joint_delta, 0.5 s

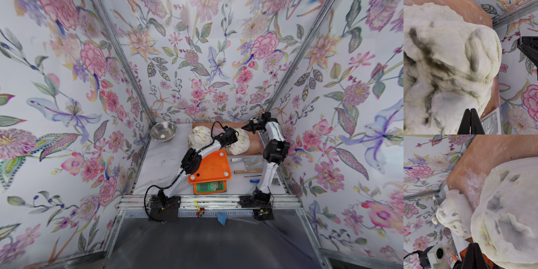R joints -14 132 125 -63 -52 25, 524 -296 178, 39 72 -57, -29 -49 -82, 0. L joints -49 144 129 -20 2 -60, 441 -219 135, 53 -64 -56, -7 -69 72, 0. Camera -127 59 893, 63 0 -78, 0 -100 0

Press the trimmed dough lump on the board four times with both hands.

R502522429534521501500 L501516439512501501500
